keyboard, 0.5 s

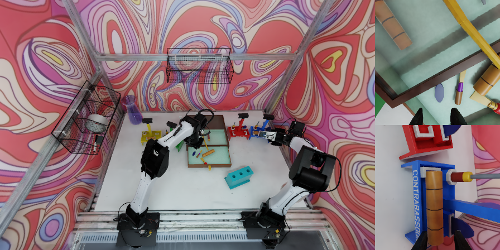R 497 781 570, -19 66 73, 18 -70 69, 28. L 34 800 495, 7 99 9, 87 -1 -50, 26. Camera 885, -1 77 64, 100 1 0

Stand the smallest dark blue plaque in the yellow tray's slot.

R> x1 L> r1 x1
